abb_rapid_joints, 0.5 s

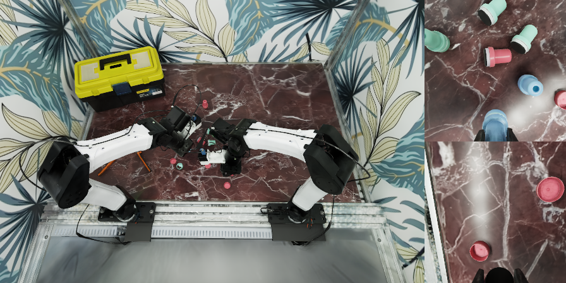R joints 52 91 57 -52 -15 -33, 139 -54 65, -18 22 -96, 98 -4 -19, 24. L joints -41 81 49 -34 -1 0, 238 96 82, 29 -25 -92, -67 -74 -1, 16. Camera -159 -24 879, 46 2 -89, 1 -100 -2
T_ROB_R: MoveAbsJ [52.1,91.3,57.4,-52.3,-15.1,-33.5], vmax, fine, tool0;
T_ROB_R: g_MoveTo 24.1;
T_ROB_L: MoveAbsJ [-41.2,80.5,49.1,-34.5,-1.1,0.4], vmax, fine, tool0;
T_ROB_L: g_MoveTo 16.5;

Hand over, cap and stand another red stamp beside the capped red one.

T_ROB_R: MoveAbsJ [39.1,87.9,62.1,-69.6,-24.4,-32.6], vmax, fine, tool0;
T_ROB_R: g_MoveTo 0.0;
T_ROB_L: MoveAbsJ [-41.9,87.2,48.0,-30.7,-1.5,-0.1], vmax, fine, tool0;
T_ROB_L: g_MoveTo 0.0;
